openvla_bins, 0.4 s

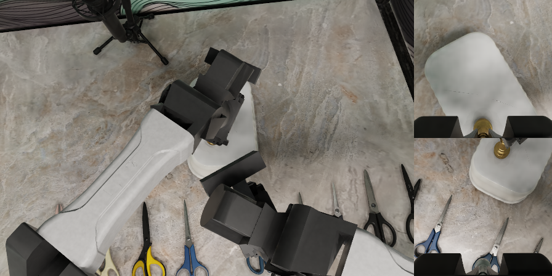R 77 164 588, -17 0 99, 87 -47 14, 10. L 12 -10 674, 20 -8 98, 89 43 -15, 13. Camera 735, 0 -33 -94

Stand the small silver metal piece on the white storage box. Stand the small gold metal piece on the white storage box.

128 128 128 128 128 128 0 127 128 128 128 128 128 160
